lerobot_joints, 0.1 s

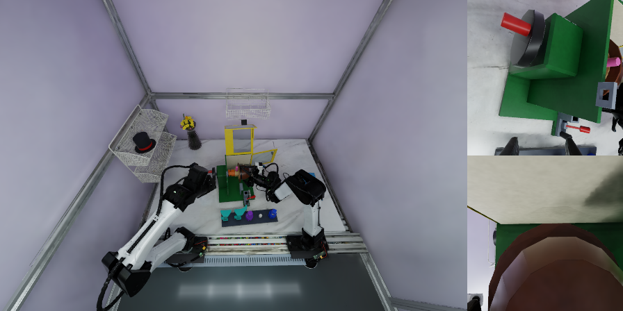R joints 31 118 39 82 -31 91, 353 13 129, 47 88 2, 0 3 -100, 94. L joints -30 53 56 -52 -3 -54, 233 180 224, 59 -29 -75, 25 -82 51, 33. Camera -126 80 892, 62 -2 -78, -2 -100 1
{"right_j1.pos": 31.3, "right_j2.pos": 118.1, "right_j3.pos": 38.7, "right_j4.pos": 81.5, "right_j5.pos": -30.8, "right_j6.pos": 91.5, "right_grip.pos": 99, "left_j1.pos": -29.9, "left_j2.pos": 53.2, "left_j3.pos": 56.2, "left_j4.pos": -51.9, "left_j5.pos": -3.2, "left_j6.pos": -53.8, "left_grip.pos": 35}

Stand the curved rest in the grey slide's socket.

{"right_j1.pos": 26.0, "right_j2.pos": 113.6, "right_j3.pos": 30.6, "right_j4.pos": 84.0, "right_j5.pos": -35.2, "right_j6.pos": 91.6, "right_grip.pos": 100, "left_j1.pos": -16.4, "left_j2.pos": 49.5, "left_j3.pos": 53.5, "left_j4.pos": -51.0, "left_j5.pos": 15.6, "left_j6.pos": -49.4, "left_grip.pos": 36}
